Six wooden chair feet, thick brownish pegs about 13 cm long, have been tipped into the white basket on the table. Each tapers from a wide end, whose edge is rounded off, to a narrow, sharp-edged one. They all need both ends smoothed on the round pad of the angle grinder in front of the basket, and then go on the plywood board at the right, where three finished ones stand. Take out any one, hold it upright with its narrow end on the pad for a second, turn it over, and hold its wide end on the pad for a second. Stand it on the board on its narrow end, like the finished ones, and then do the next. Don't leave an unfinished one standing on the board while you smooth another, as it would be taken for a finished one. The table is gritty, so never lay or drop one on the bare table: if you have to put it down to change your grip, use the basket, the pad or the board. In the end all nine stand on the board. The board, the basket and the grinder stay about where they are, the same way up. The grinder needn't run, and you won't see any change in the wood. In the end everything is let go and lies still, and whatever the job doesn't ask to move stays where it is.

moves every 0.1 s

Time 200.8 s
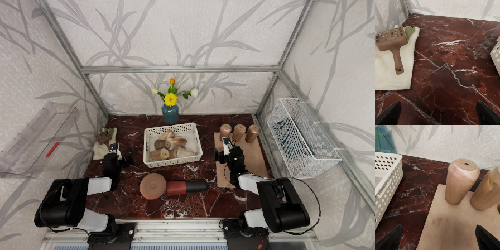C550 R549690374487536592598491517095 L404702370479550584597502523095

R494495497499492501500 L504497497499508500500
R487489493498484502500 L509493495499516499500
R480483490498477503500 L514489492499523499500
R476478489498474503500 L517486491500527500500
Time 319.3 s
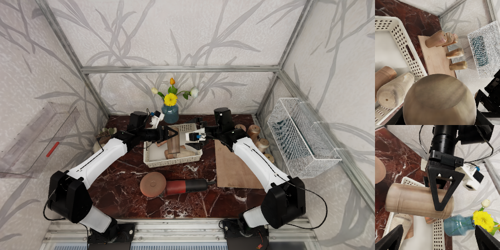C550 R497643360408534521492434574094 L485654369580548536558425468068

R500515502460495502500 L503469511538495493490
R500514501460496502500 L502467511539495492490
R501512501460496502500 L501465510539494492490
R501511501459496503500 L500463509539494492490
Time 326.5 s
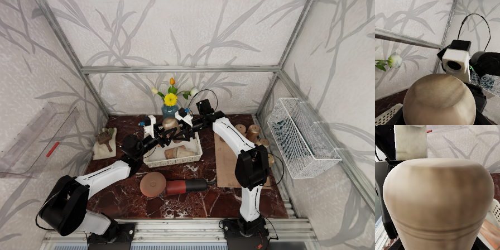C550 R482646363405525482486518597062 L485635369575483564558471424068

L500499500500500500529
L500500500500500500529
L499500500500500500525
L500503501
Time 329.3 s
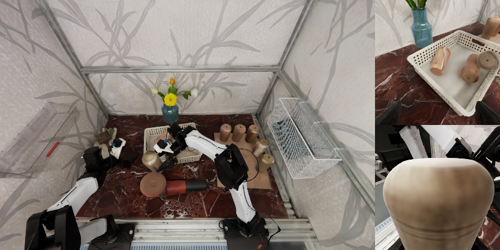C550 R462661328423514437437504578062 L428678362552537577582501443095

R497506488497495504490 L489529489491502505500
R498508489496496503490 L491528489491502504500
R497508488496496502490 L493524490492502503500
R498507489495496501490 L495520491493502502500
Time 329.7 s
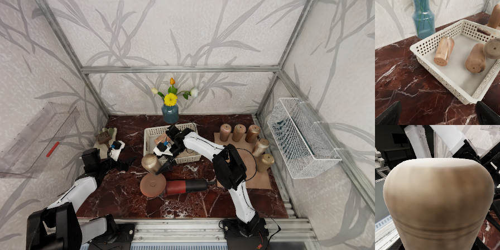C550 R461662326425512435435499576062 L424683360550542576583503444095

R499508490495497501490 L495518492494502501500
R499509492494497500490 L495517493494502501500
R499508492494497500490 L495517493494502501500
R499507492494497500490 L497516493494502500500
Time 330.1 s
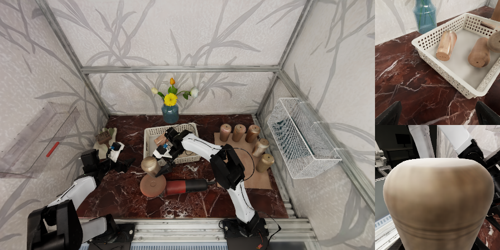C550 R460665324426510433433498574062 L422685360548545575583505444095

R500505494494498499490 L499512494494502499500
R501500495495499499490 L501510494495502499500
R502498497495499499490 L502508495495502498500
R502498497494499499490 L502507496496502498500
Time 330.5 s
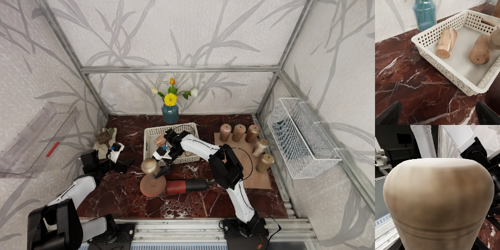C550 R460666323427510432432497573062 L421687359548546575583505444095

R502498497494500498490 L502507496496502498500
R501498497494500498490 L502507496496502498500
R501499498495500498490 L501505497497502498500
R501499498496500498490 L501502498
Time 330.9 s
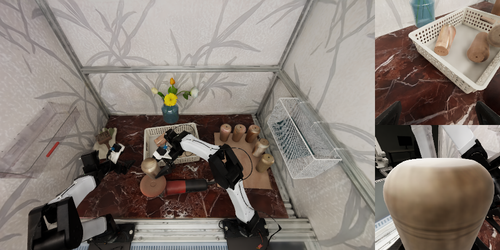C550 R460666323427508432432499573062 L421688358549548573582502443095

R501499498497500498490
R501500498
hold
hold
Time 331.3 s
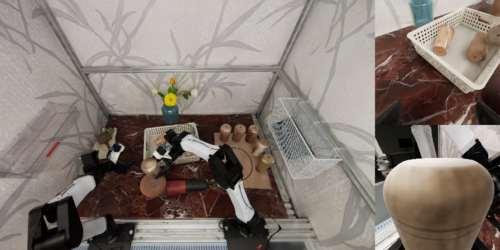C550 R460666323427508432432502573062 L422688358550548572582501442095

hold
hold
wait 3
R500510500
R499520500
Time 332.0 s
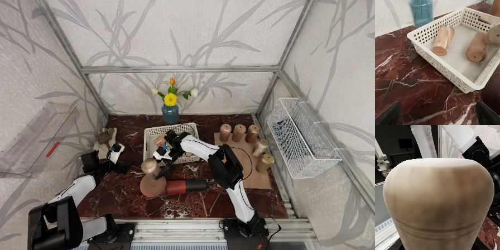C550 R460667322427508432432503573062 L422688358550548572582501442095

R499525500
R498520502
R497519503
R497520504
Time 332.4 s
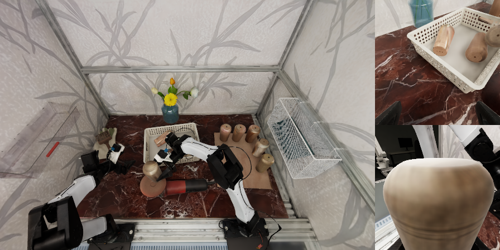C550 R461671322427508432432501573062 L422688358550548572582501442095

R497523503
R497522503
R498520503
R498518502
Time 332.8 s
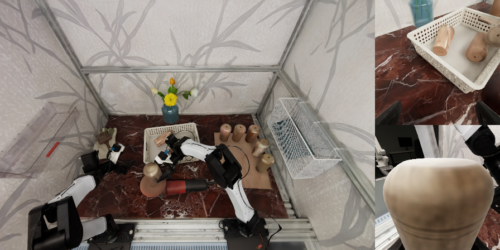C550 R461675322427508432432501573062 L422688358550548572582501442095

R498518502
R498518502
R498517502
R498515502
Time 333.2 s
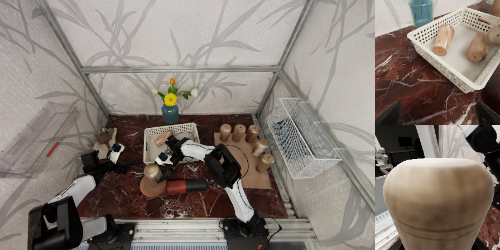C550 R461677322427508432432500573062 L422688358550548572582501442095

R498513502
R498511502
R498511502
R499511502
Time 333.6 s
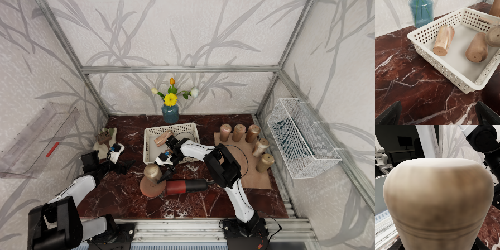C550 R460678322427508432432500573062 L421688358550548572582501442095

R499511502
R499509501
R499505501
R499505501
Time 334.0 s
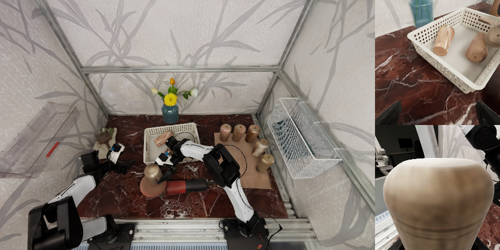C550 R460679322427506432432502573062 L421688358550548572582501442095

R499505501
R499505501
R499505501
R499505501
R499505501
R499505501
R499505501
R499504501
R499504501
R499504501
R499504501
R499504500
R500504501
R500504500
R500504500
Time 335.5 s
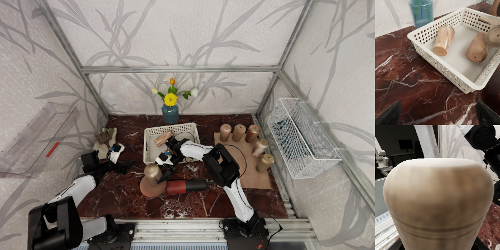C550 R460679322427506432432503573062 L421688358550548572582501442095

R500504500
R500503500
R500503500
R500503500
R500503500
R500503500
R500503500
R501482501
R503461502
R503441502
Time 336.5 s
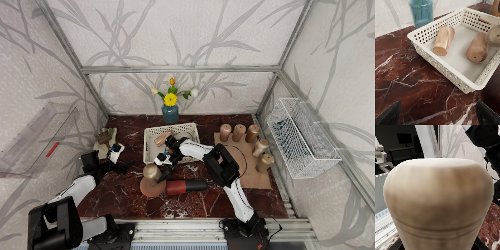C550 R459678323428513432432501573062 L421688358550548572582501442095

R505423502498501503490
R508410496492501505490
R510421493490500505490
R511430492490500506490
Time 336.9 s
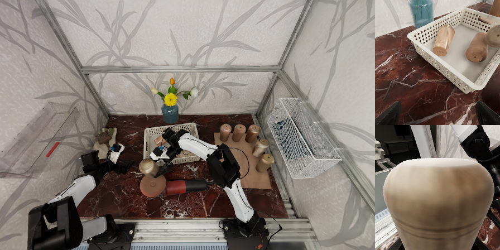C550 R458668325428518433432499573062 L421688358550548572582501442095

R511421492490500507490
R512432491472504491490
R511436492455507476490
R511446491441510463490
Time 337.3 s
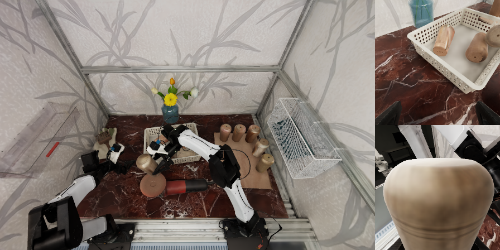C550 R458661325428519433437522574062 L421688358550548572582501442095

R510449491434512456490
R509453492430513453490
R509453493429513451490
R510452493429513451490
